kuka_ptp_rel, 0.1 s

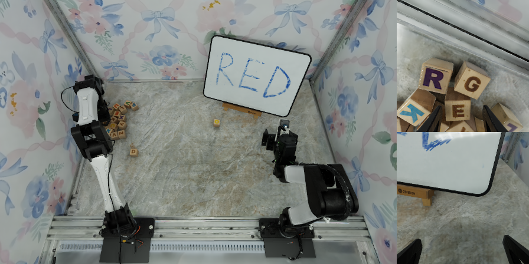R joints 4 89 21 44 12 0, 383 -315 80, 90 -15 -41, -13 -99 8, 93. L joints 19 149 143 -81 -8 -96, 474 486 45, -1 15 -99, 92 40 5, 47. Camera -104 12 972, 48 2 -88, 1 -100 -2

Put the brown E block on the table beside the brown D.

L: PTP_REL {A1 -0.03, A2 0.34, A3 0.52, A4 -0.30, A5 -0.05, A6 -0.02}
L: GRIP(47.6)
